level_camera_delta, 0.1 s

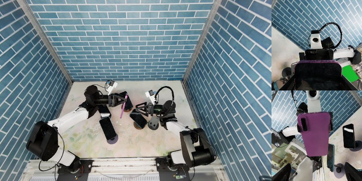R 9 620 384, -100 -6 4, -2 74 68, 93. L -69 579 421, 100 1 2, 2 -70 -72, 71. Camera 884, 0 76 65, 100 1 0

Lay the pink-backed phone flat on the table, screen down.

R494493501505504502500 L500499498499501499490
